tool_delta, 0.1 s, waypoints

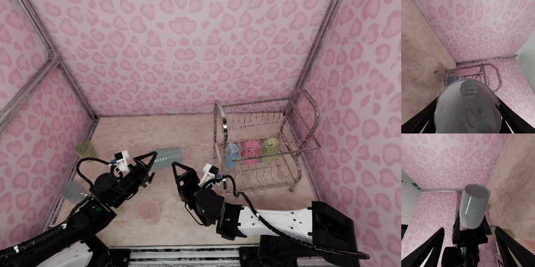R -91 613 346, -58 3 81, 3 100 -2, 85. L -179 624 403, 60 1 80, 13 -99 -9, 78. Camera 875, -2 76 64, 100 2 0

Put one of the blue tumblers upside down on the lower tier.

R498495505501500499502 L501518493491502499459
